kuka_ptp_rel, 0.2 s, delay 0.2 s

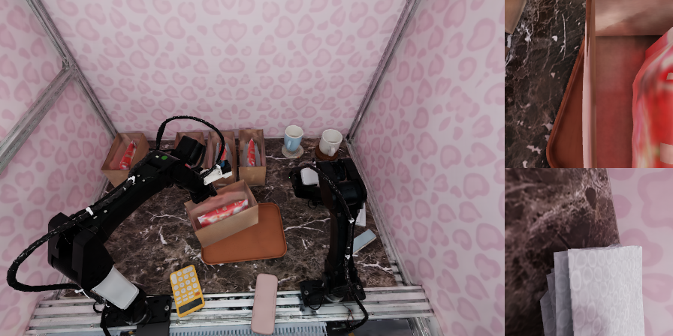R joints 6 121 65 -44 63 27, 327 -424 33, -1 -89 -45, -23 -44 87, 53. L joints -33 94 84 -57 18 34, 294 55 197, 13 -45 -88, -94 -33 2, 3. Camera -137 -26 881, 61 -7 -79, -10 -100 1

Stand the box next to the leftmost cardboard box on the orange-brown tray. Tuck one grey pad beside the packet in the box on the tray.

R: PTP_REL {A1 0.02, A2 -2.34, A3 0.50, A4 -2.93, A5 -0.21, A6 -0.08}
R: GRIP(53.9)
L: PTP_REL {A1 -2.24, A2 3.56, A3 0.66, A4 3.35, A5 0.15, A6 1.12}
L: GRIP(2.5)
